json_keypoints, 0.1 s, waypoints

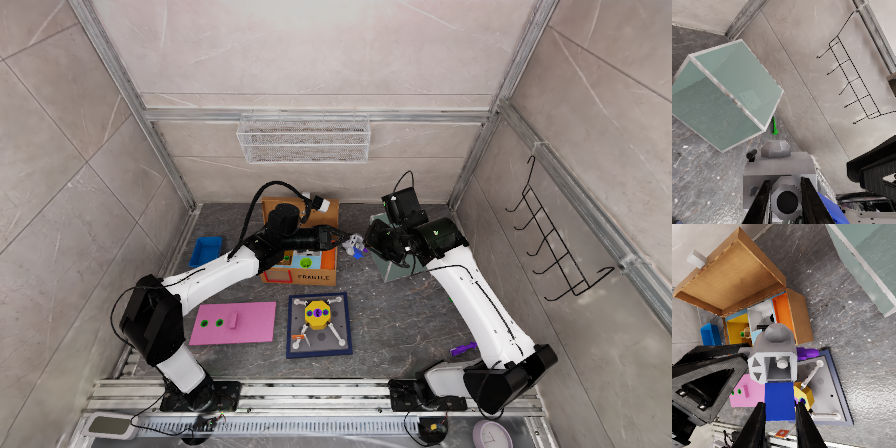R 295 -144 324, 50 37 -78, -24 -81 -53, 21. L 341 -76 288, 27 -92 -27, -50 -38 78, 20. Camera -131 -48 905, 65 -1 -76, 0 -100 1
{"right": {"points": [234.7, -188.0, 417.6, 299.9, -127.2, 334.7, 290.1, -160.6, 312.7]}, "left": {"points": [308.7, 35.0, 321.4, 330.8, -83.3, 303.9, 350.8, -68.3, 273.1]}}

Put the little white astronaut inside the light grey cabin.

{"right": {"points": [231.9, -189.4, 418.8, 296.3, -127.1, 336.5, 287.8, -159.7, 314.9]}, "left": {"points": [308.7, 34.3, 321.0, 336.7, -80.1, 295.8, 346.6, -72.5, 280.2]}}
